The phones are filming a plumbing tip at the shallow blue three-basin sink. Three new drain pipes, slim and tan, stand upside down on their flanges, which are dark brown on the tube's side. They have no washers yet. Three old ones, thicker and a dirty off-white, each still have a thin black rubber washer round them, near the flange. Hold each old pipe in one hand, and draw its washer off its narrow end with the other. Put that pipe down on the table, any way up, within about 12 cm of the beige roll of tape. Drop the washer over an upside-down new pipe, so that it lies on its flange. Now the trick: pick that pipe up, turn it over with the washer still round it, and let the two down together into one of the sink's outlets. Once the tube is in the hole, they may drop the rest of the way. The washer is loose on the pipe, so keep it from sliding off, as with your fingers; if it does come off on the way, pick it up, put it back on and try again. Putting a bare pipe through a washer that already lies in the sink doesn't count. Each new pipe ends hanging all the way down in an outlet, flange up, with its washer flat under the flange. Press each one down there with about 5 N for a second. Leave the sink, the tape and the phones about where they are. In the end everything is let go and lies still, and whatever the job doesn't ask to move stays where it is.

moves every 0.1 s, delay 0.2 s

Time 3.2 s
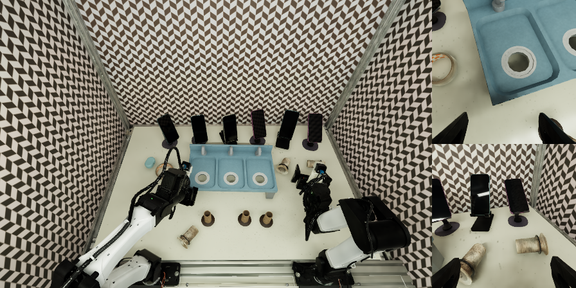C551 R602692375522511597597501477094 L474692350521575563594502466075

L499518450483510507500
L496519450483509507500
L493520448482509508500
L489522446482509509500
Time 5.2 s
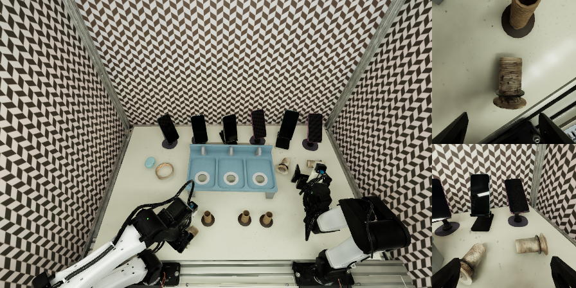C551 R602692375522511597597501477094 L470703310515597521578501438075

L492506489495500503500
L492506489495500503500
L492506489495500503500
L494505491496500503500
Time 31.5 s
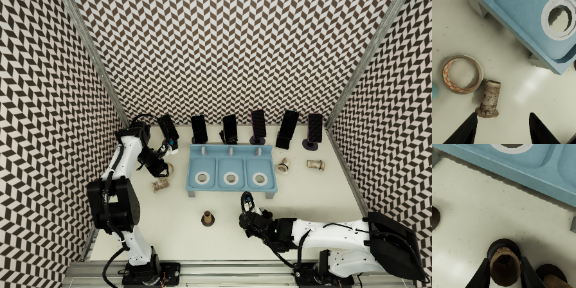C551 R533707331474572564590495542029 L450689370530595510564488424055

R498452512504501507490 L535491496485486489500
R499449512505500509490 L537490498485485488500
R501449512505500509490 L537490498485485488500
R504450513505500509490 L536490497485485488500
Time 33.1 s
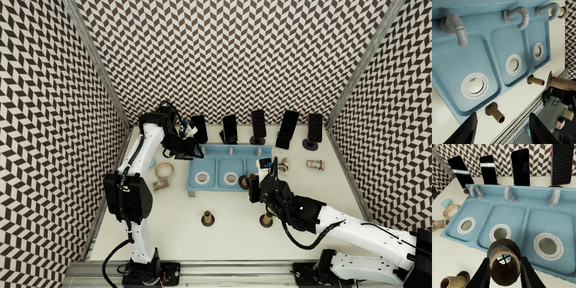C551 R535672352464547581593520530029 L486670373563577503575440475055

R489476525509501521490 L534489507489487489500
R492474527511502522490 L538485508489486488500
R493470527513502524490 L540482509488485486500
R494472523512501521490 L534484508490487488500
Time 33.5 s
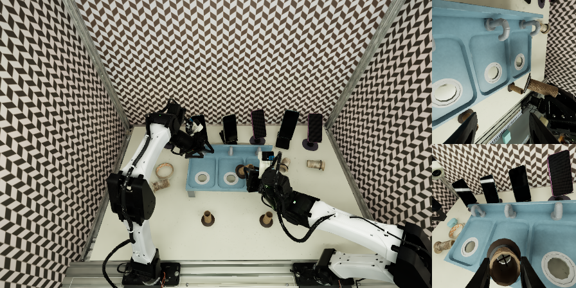C551 R533669361463535586591532526029 L497666375571570505571430493055

R498469523513501522490 L538481507490486487500
R501466524515501523490 L540479508490484486500
R501468520513500520490 L534481506492487488500
R504468519515500521490 L536478505491486487500
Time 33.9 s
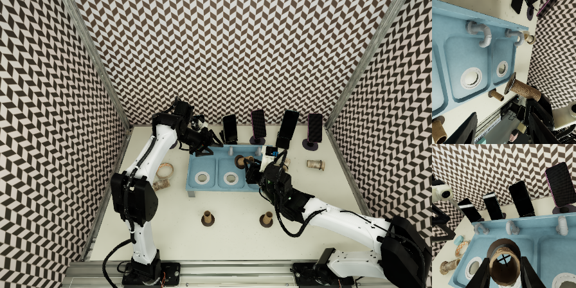C551 R535666369464521591587544525029 L507662378577563509563423510055

R507465518517500522490 L538473507491485486500
R506468514515499519490 L532477505493487488500
R511466514517500519490 L535475505493486487500
R513462511519499519490 L535475507493484487500
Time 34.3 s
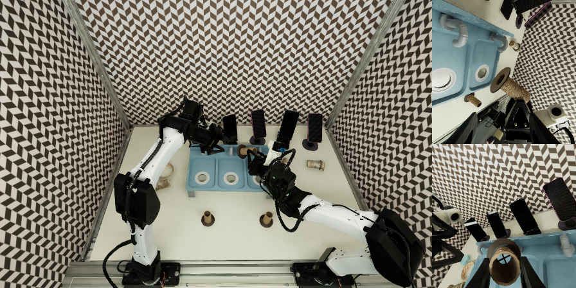C551 R538663376466509594582552525029 L516658379581557513553419524055

R512465509518499517490 L530477508494485489500
R513468506517498516490 L528477508495486490500
R510468502517497514490 L524478509496486491500
R510470500516497513490 L522480510497486492500
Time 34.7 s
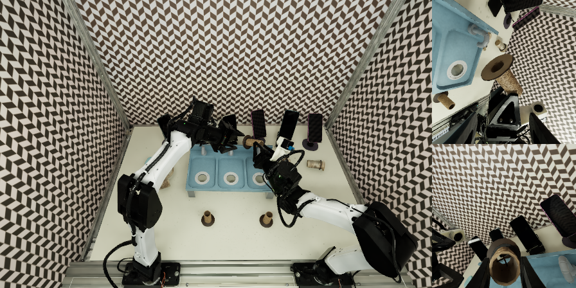C551 R544658381471494595576559527029 L526654379585550517541417537055

R509472500514498511490 L520482509498488492500
R506475498513497510490 L516484508500490493500
R504478497511497508490 L513485508501491494500
R503481496510497507490 L512487507501492495500
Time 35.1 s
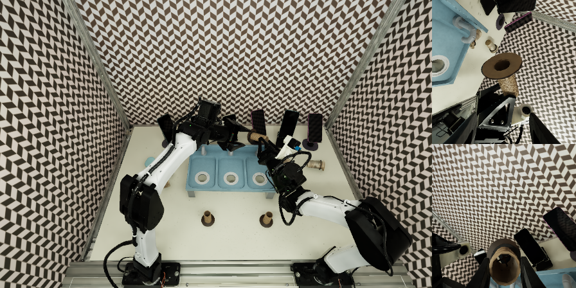C551 R548654383474482595571563532029 L532650381586546523532417546055

R503483496509497506490 L512489506501493495500
R503484497509497505490 L513489505501493495500
R504485497509497505490 L513489506501493495500
R502487497508496504490 L511491505502494496500
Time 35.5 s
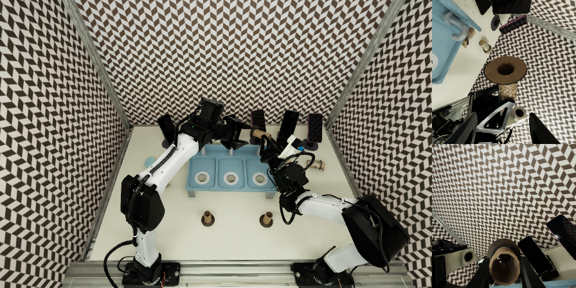C551 R550651384476475594568564535029 L535648382586543526526417550055

R499488496506496504490 L508492505502495497500
R497489495505496503490 L506494505503496498500
R496490495505496502490 L505494505503497498500
R496490495505496502490 L505494504504497498500
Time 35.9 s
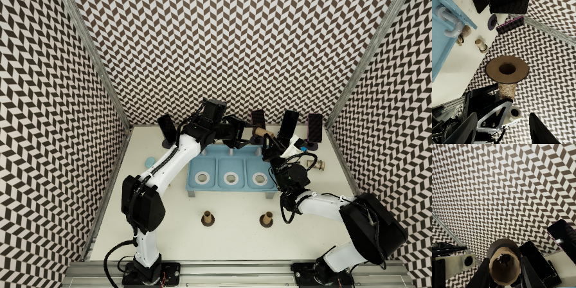C551 R552650384477471593567565537029 L537647382586542528522418553055

R496491496504496502490 L506494504504498498500
R497493497503497501490 L505495503504498499500
R498496498502498501490 L503498502
R499498499
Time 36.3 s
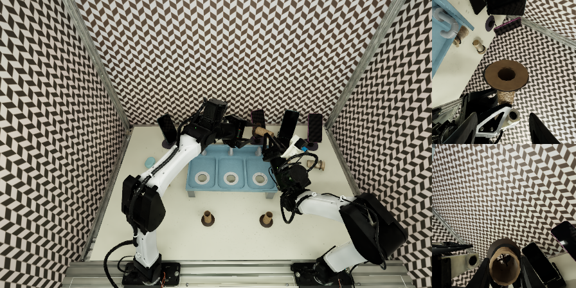C551 R551649383476468592565565540029 L538646383586540530521417552055

hold
L499502500
L499503499
L499502499
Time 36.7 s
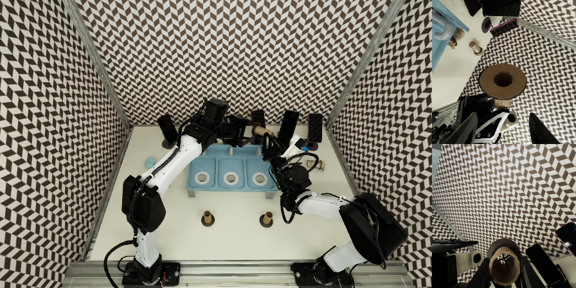C551 R551647383474466591564565542029 L538645383586539533520415550055

hold
hold
hold
L507503502500502500500
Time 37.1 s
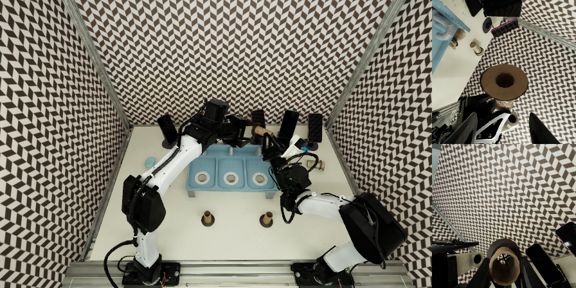C551 R551647383474467591564565542029 L538645383586540532520416550055

L514505505
L513505505
L517506506500503499500
L517505507
L517502508
L517501507501502498500
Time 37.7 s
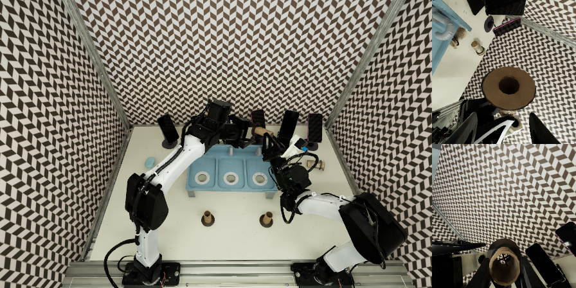C551 R551648383474467591564565542029 L541648384586540531521416551055

L515500506
L514500506
L513500506501502499500
L512500506
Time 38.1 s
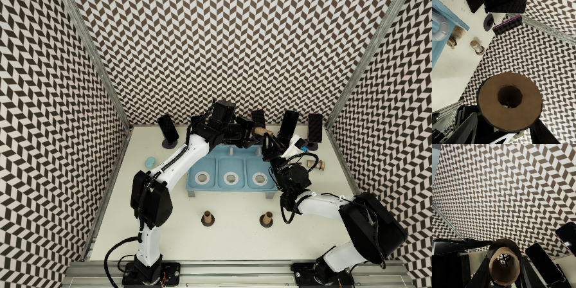C551 R551648383474467591564565542029 L545649385587540529522416551055

L512501506
L509502504
L507502503
L506500503
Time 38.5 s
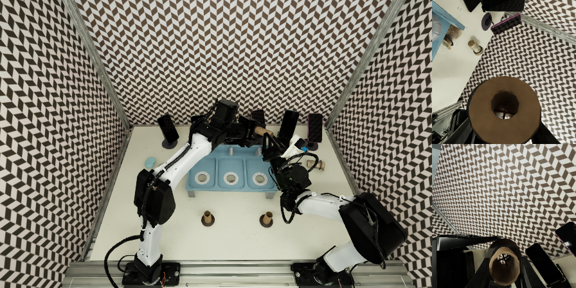C551 R551648383474467591564565542029 L547649386587540529522416550055

L505500503
L505500503
L505501503
L504501502
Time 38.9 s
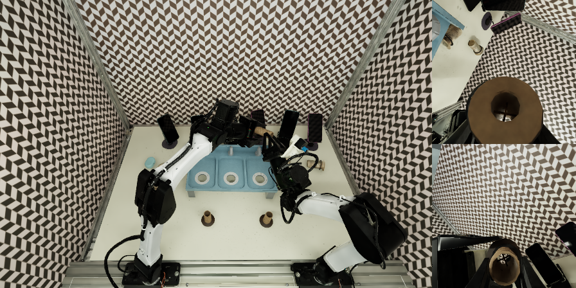C551 R551648383474467591564565542029 L547649386587539529522416550055

L503501501
hold
hold
hold
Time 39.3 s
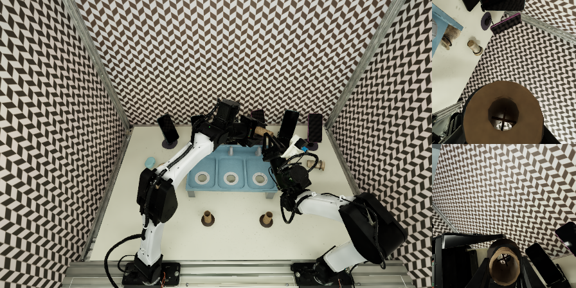C551 R551648383474467591564565542029 L548650387587539529522416549055

hold
hold
L500501499500500500460
L500500499500500500460
L500500499500500500474
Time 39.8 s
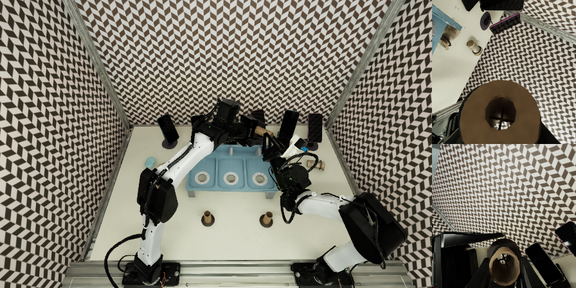C551 R551648383474467591564565542029 L548649387587539529522416549036

L500500500501500500483
L500500500501500500483
L500500500501500500483
hold
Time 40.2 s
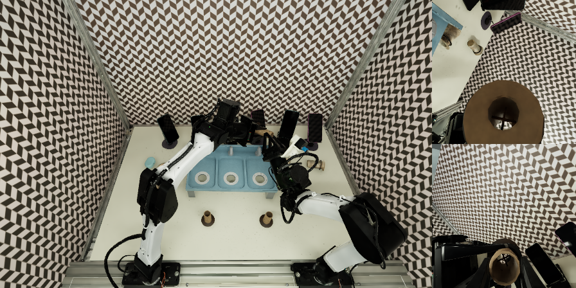C551 R551648383474467591564565542029 L548650387587539528522416550027

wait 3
R499500500500500499533
R500500500500500499533
R500500500500500499524
hold
hold
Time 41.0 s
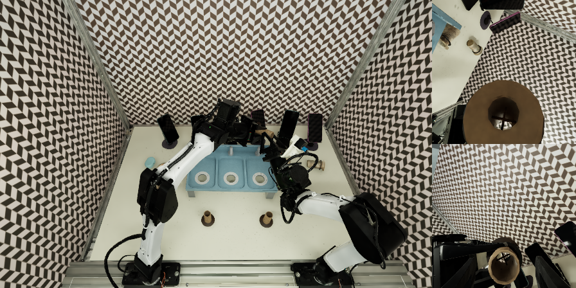C551 R551648383474467591564565541061 L549650387588539528522416549027

R500498499
R503498495
R505498491
R514500482499501501500
R522497474498502503500
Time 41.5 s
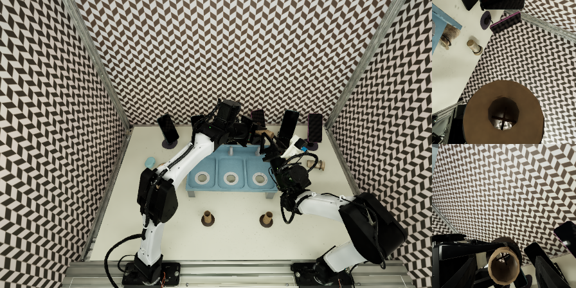C551 R551650383474469591565564540061 L549650387588539528522416549027

R529500479494505505500 L498500500
R530506489489508507500 L497500500501499501490
R529518502483512509500 L491504498505500504490
R528529509478513509500 L485506497510500507490
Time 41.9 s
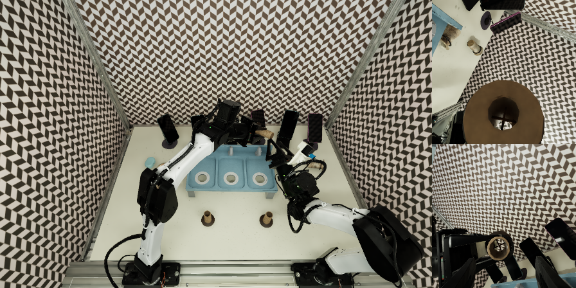C551 R557650376476471593565566537061 L549650387587539528522416549027

R529534512476515509500 L476507494516501510490
R531531512476516510500 L470503493521502512490
R530525512477516511500 L467500493525502513490
R530521512478516512500 L466499496527502514490
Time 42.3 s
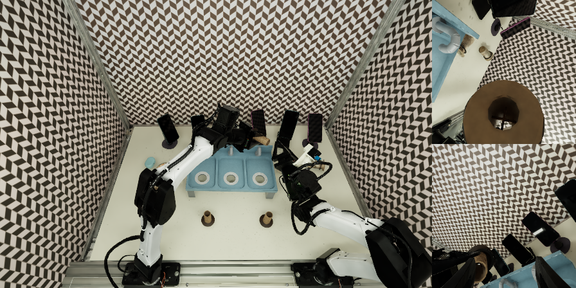C551 R565658378490490599565575514061 L545658384584546529531416544027

R530521511478516511500 L465503498527502515490
R530524509478517511500 L465505500527502515490
R529525508478517511500 L465507500527502515490
R529528508477517510500 L466507500528502515490
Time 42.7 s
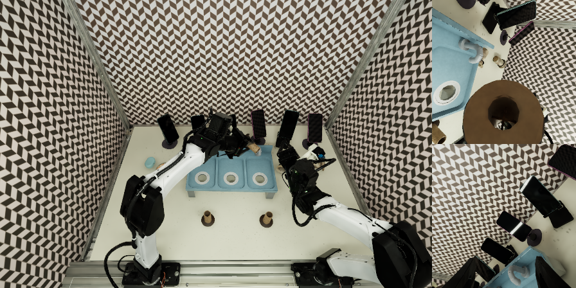C551 R574666382505513599559580487061 L536662380578551536545414524027

R529531509476517510500 L466505500528502516490
R529532507476517509500 L467503501528502515490
R528532506476517509500 L467502502529502515490
R528531505476516509500 L467504503529502515490
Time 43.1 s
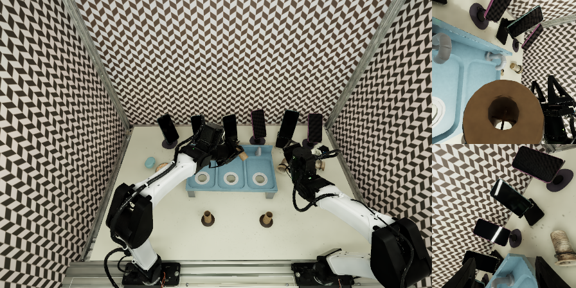C551 R582673386519535592548579461061 L526669377570555545560420504027

R527530504476516509500 L467504503528502516490
R526530503476516510500 L468503504528501516490
R523530502476515510500 L468502504529501516490
R523531501476515510500 L467502503529501516490
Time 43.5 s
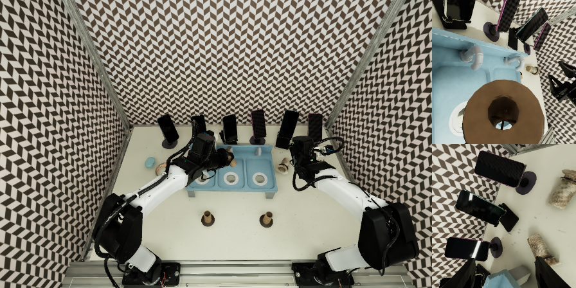C551 R593682390531558575531568434061 L514675375562555556573434483027

R523531500476515510500 L467502504529502516490
R523531499476515510500 L468501504529502515490
R522531499475515510500 L469500504529502515490
R521530498475515510500 L469500503529502515490
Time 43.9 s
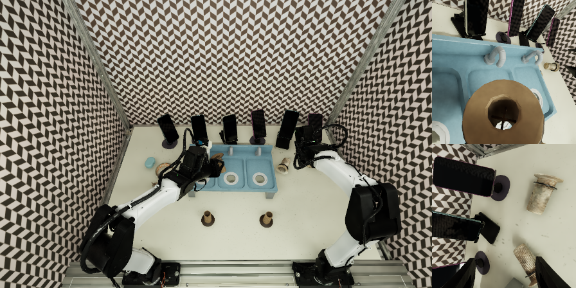C551 R600689393535574558517556419061 L506681372557552564581450469027

R521530496474515510500 L470499504529502515490
R520529493474515509500 L471498505529502515490
R513522489480512507500 L480492507524501511490
R509519486481510506500 L484491507521501509490
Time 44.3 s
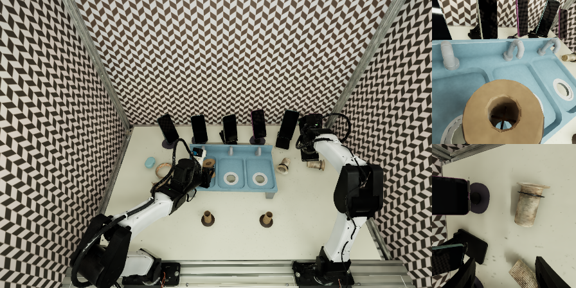C551 R608696398535587536500538408061 L496687370551546573586472457027

R506516485483509506500 L487490507519501506490
R507513490485508505500 L486494506516500506490
R508514489485508504500 L488496505514500505490
R505512486488506503500 L493491506511500503490
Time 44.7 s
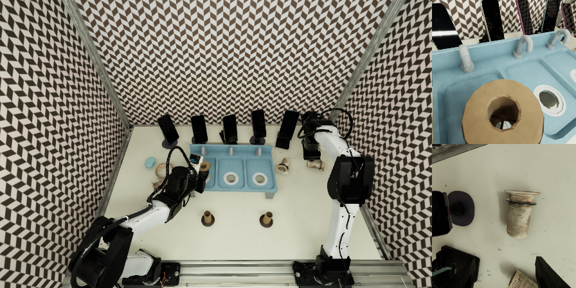C551 R612701399532592520490525404061 L490690370548540578587489452027

R502509487490505502500 L495493506509500501490
R501507487491504502500 L496496506506499500490
R502506490491504502500 L496501505505499500490
R503508491491505502500 L496505504503499501490
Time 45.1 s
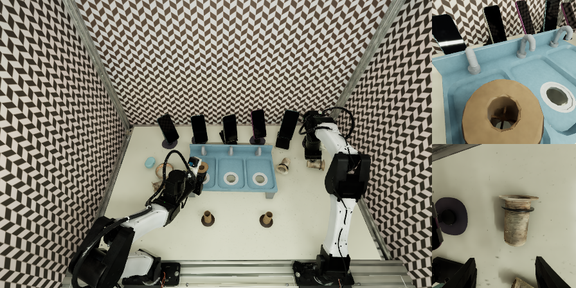C551 R615704399531594513485518403061 L488690370547535581587497451027

R503509489491505502500 L495507504503499501490
R501508488492504502500 L496503505503499500490
R500506488493503501500 L497500505503499500490
R500504489494503501500 L498498505
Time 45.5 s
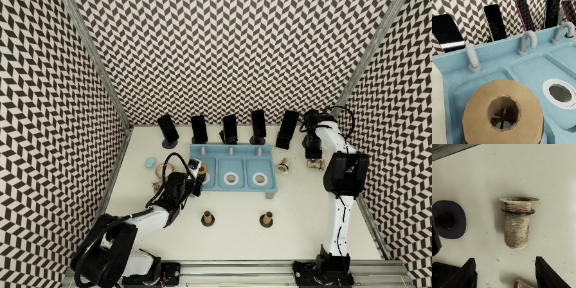C551 R616705400530595509483515403061 L488692369547534581587499451027

R499503491495503501500 L498497505
R499504491495503501500 L498498504
R499504491495503501500 L498500504
R500504492495502500500 L498500503
